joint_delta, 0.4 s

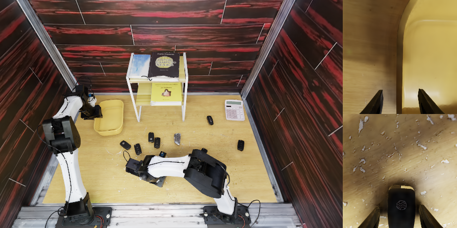R joints 68 115 74 -50 15 93, 166 9 15, 23 -10 -97, -41 -91 -1, 57. L joints 10 136 118 -57 7 1, 515 381 53, 26 -7 -96, 12 -99 10, 46. Camera -121 -53 891, 62 -1 -79, -1 -100 1

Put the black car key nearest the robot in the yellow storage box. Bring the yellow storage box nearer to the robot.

R500494504492500500463 L500494490509501500454
